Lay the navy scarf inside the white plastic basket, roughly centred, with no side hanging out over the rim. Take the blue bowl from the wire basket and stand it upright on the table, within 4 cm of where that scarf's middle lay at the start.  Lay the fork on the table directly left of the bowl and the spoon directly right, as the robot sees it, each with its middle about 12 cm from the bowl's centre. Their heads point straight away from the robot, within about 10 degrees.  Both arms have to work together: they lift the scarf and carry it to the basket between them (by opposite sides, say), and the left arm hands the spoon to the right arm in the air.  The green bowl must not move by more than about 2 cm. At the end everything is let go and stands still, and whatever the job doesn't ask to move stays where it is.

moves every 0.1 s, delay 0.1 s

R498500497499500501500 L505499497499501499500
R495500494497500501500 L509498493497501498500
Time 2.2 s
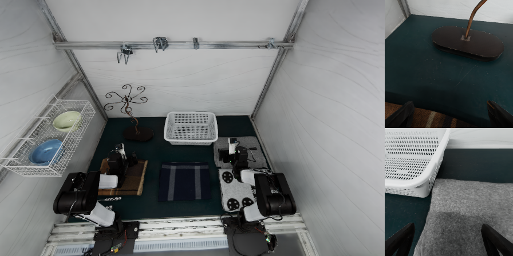C549 R554705384480546586598509518090 L402712376484546587598496521089

R488499485494500503500 L522496484493503495500
R482497478491500505500 L534493475490505492500
R477497469487500507492 L546493465485507489492
R476502463483501508492 L551499456480507487492
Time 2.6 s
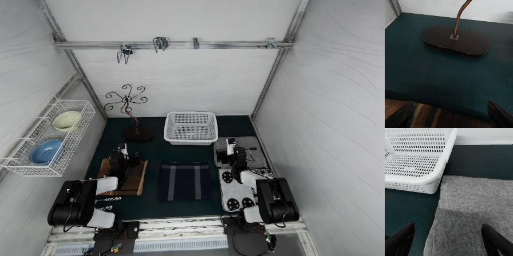C549 R549703380476549584597512521088 L410708373491549586599492515087

R475507458479502508492 L553504451476507486491
R475508457478503508500 L553504451474506486495
R471507452475503509493 L552503450473506486493
R468504449473503510495 L552503449473505487495
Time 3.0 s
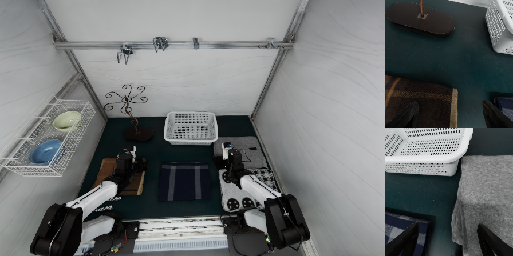C549 R540703368470561573595522520078 L430705361510563577598479505076

R468506448473504510494 L548508450474505488495
R471511449473505510500 L544511453476504488500
R479519456477506508500 L535517460479502490500
R484521464481506506500 L531518467483501491500
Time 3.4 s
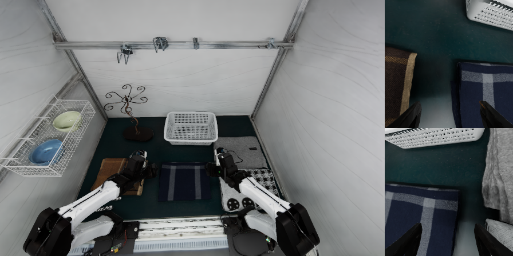C549 R528705352462574556592535516071 L448706348526576560595468501071

R489519475486506505500 L525517476487500492500
R492519480489505504500 L520517481490500494500
R497517486492504502500 L513514487493499495500
R498513490494503501500 L509511490495500497500
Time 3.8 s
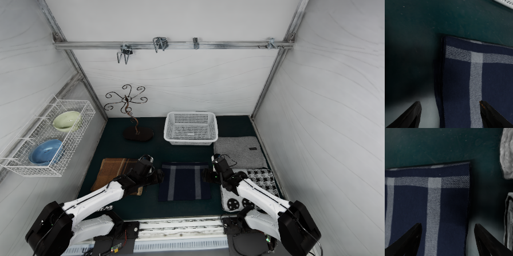C549 R524710343460579546591541508071 L457711340533580549592461503071

R498507495497502501500 L505506495497499498500
R499504497 L503503498
R500503498 L501503498
R500503499 L501503498
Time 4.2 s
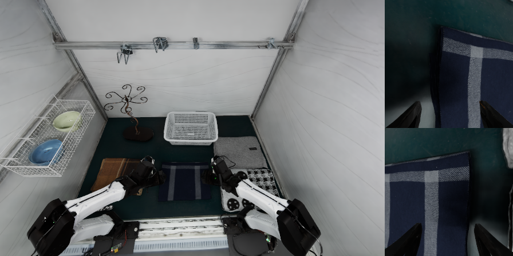C549 R523712342461581544591541505071 L458713339534581547591459504071

R500502499 L500502498
L500503498
L500503498
L500503498
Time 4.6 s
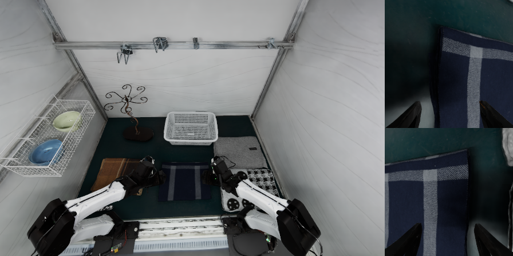C549 R523712341461581543591541505071 L459713339535581547591458505071

hold
hold
hold
hold
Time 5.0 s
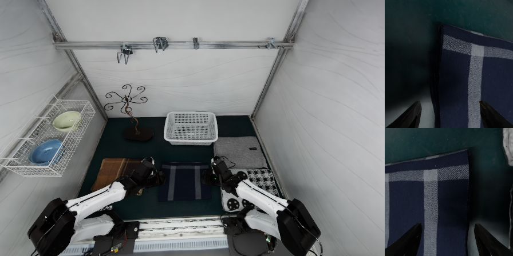C549 R523712341461581544591542505071 L459713338535581547591459505071

R500503500 L501502501
R501505500 L502505501
R501505500 L502505501
R501506501500501500500 L502506501
R501506502 L503505502501500499500
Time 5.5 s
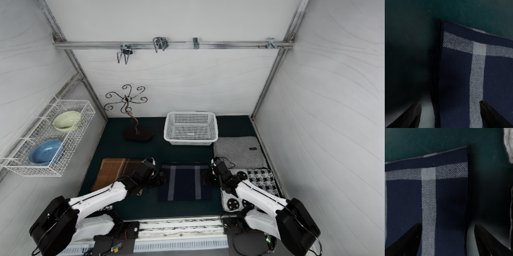C549 R523714341461581543591542505071 L459715338535582546591459505071

R501506501 L504505503
R501506501 L503505503
R501506502 L504505503
R501506502500501500500 L503504502
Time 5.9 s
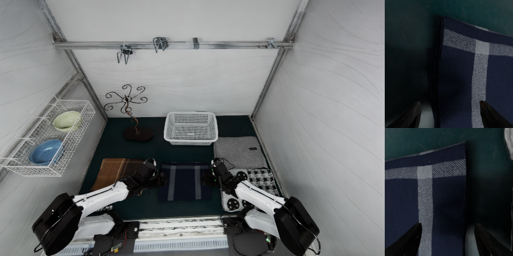C549 R524716341461581543591542504071 L460717338535582546591459505071

R501507502 L503505502
R500507503 L502505503
R501506503 L501505503
R501506503 L501505503
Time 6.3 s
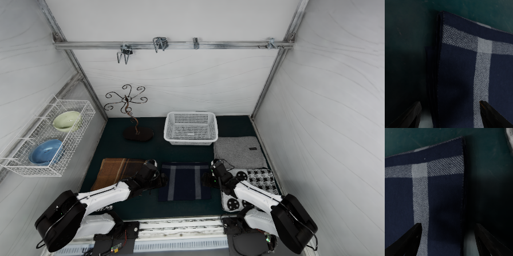C549 R524719341461582543591541504071 L461720338535582545591458505071

R500505503 L501505503
R500505502 L500504503
R500506502 L500506502
R501507502 L499508501
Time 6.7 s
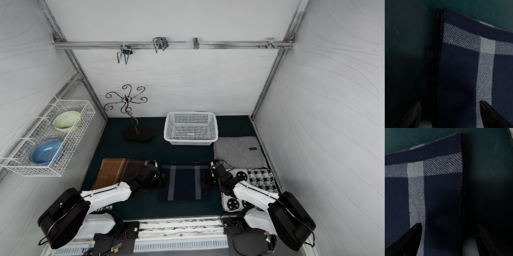C549 R523721341461581543591542504071 L461721339536581546590458504071

R502508500 L498509500
R500500500500500500500 L500500500500500500500
R500500500500500500500 L500500500500500500500
hold
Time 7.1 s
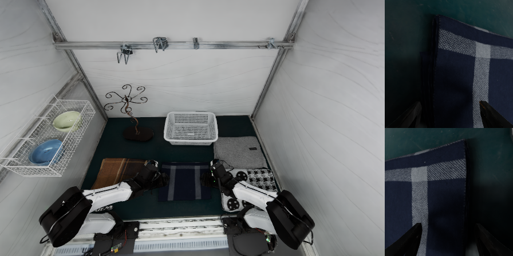C549 R522720342459579545590543505071 L462721340537579549590456503070

hold
R500501499500500500479 L499501499500500500479
R500502499500500500479 L499502499500500500479
R501504500500500500466 L500504499500500500467
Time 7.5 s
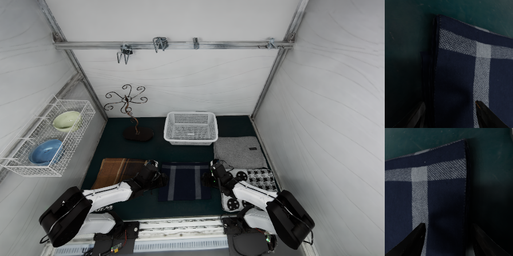C549 R523721342460579546590543505056 L462721340537579549590456503056

R499504500500500500477 L502502501500500499477
R496503500499499502468 L505501501500501498468
R492502499499497504478 L509500501500503496478
R488501498499496505481 L512498501500504495480
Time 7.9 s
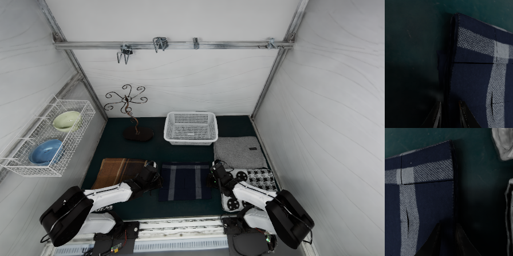C549 R526722343466581548592538501015 L459724340531581550592461507019

R485501496498494506491 L513498500500505495483
R485501496498494506492 L513498500500505495483
R485501496499493506492 L513498499500505495484
R485501496499493505492 L512498499500505495490
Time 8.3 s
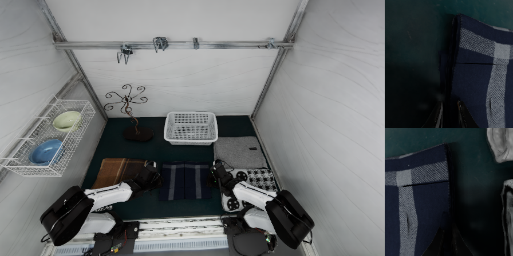C549 R526722344466580549592539500009 L459723341532580551591460507017

R487492495498493505492 L511489497499505496485
R488482493497494504492 L509481496498505497488
R489466494497494504492 L507465497498504498492
R490452497498494503492 L506450500499503498492
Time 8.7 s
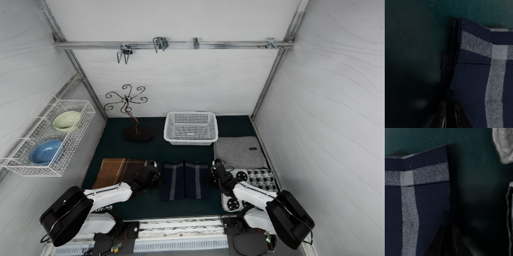C549 R525720343464580549591540501009 L460722340534580549590458506009

R491441502498496503492 L505437506501502499492
R494439502497496501492 L501434508
R498441502495496500492 L496435511
R501444502494496499492 L493436513500500503493
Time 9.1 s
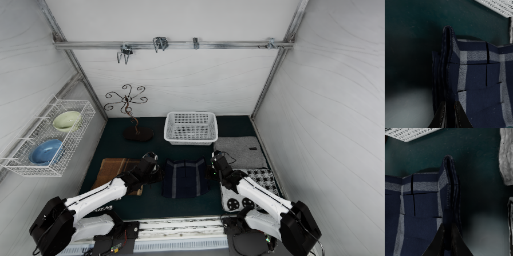C549 R521701347460577550590544504009 L464704342540578548588453503009

R504464499495496498492 L490456509500500504493
R504485495495496498492 L488476505501499504493
R504503489494496497492 L488494500500499504493
R503505490494497497492 L490496501501498503493
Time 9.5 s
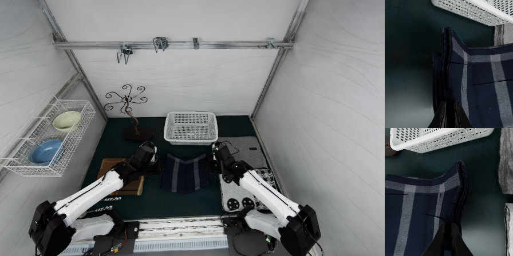C549 R521689349459577549589545504009 L465691344540579546589454502009

R502501494496497499492 L492493505502497502493
R501499496498497499492 L492492507503497502493
R500497497 L493491508504497501493
R498495498 L496489509505497500493
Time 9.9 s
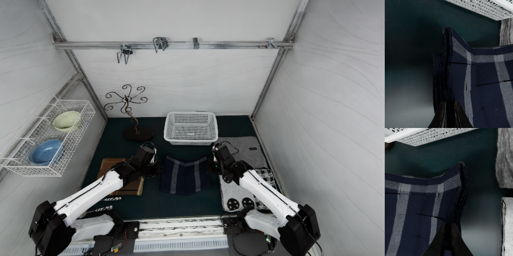C549 R522690348461580546590542504009 L463693343539581544590456503009

R498496499 L498489508505498500493
R499498499 L499490507504498499493
L498493506503498500493
L498497504
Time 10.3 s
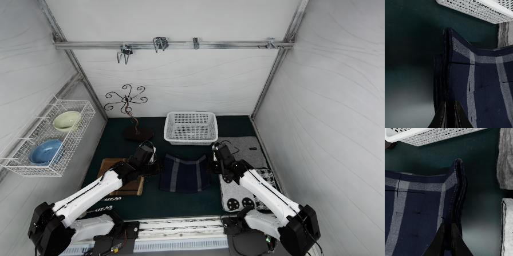C549 R522689348460579546590543505009 L463691344538580546590456502009

L499498503
L499499503
L500499502
hold
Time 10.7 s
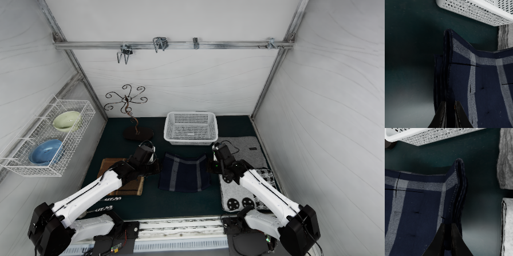C549 R522689348460579546590543505009 L462690345537580547590456502009

hold
hold
hold
hold
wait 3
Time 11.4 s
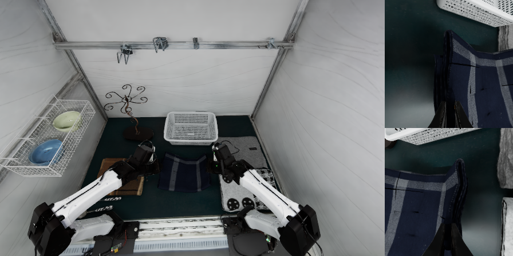C549 R522689347460580545590543505009 L462690345537580548590457503009

hold
hold
hold
hold
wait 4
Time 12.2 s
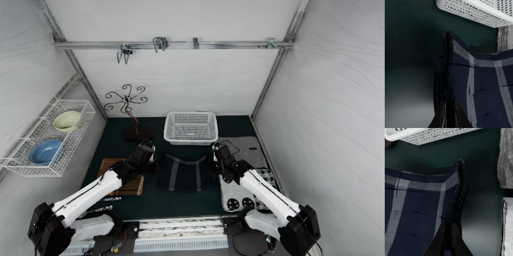C549 R522689347460579545590543505009 L462690345537579548590456503009

hold
hold
hold
hold
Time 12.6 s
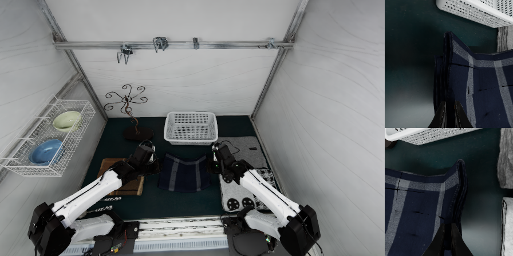C549 R522689347460579545590543505009 L462690345537579548590456503009

hold
hold
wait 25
R501495505 L500496504
R502490509 L500491508
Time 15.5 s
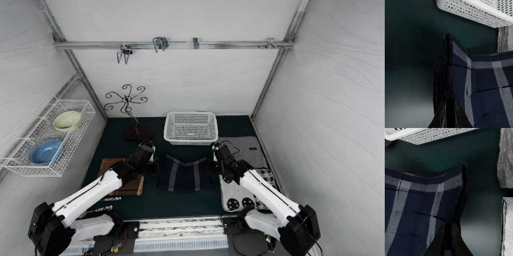C549 R522690347460580545590543505009 L462690345537579548590456503009

R505476520501501500492 L501478519501500500493
R505463530 L500468527502501501493
R507454542502499499492 L501460539502502502493
R509453548 L500458545502503503493
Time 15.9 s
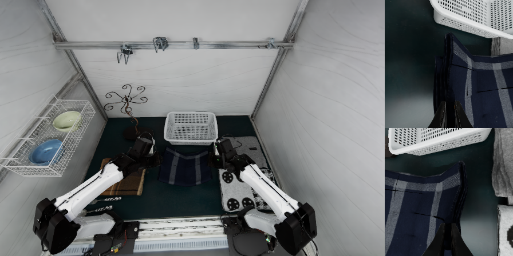C549 R524682355461578548590543503009 L463681354537578551589455504009

R510464554501498498492 L502468551501503504493
R510473557501497498492 L503478554501504505493
R510488560501497498492 L506493557501504505493
R509495564502497498492 L507502561502504504493
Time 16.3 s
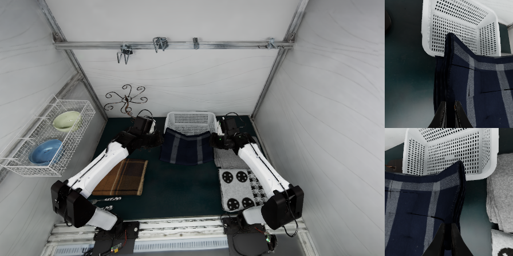C549 R527669375462576552590543503009 L463668374536575555590456502009

R508500567504497498492 L507506563503504503493
R507500570506497499492 L508505566504504502493
R507498570507497499492 L508503566505503502493
R508497569508497499492 L508502564506503502493
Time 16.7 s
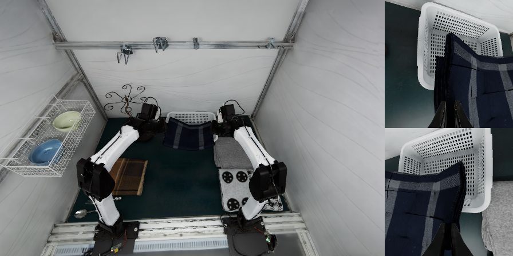C549 R529671397464576554591541503009 L466670397535575557591458499009

R506496560507497500492 L506502555505503502493
R506498553506497500492 L505503548504502502493
R504499542505497500492 L502504537503502502493
R504500534503498500492 L501505529
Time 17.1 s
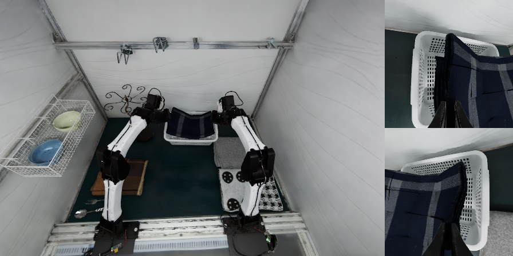C549 R531670416464572559591540507009 L468669417535571561591459495009

R503502523 L499506519
R503502518501498499492 L499506513
R503504510 L498508505
R502505505 L498508500
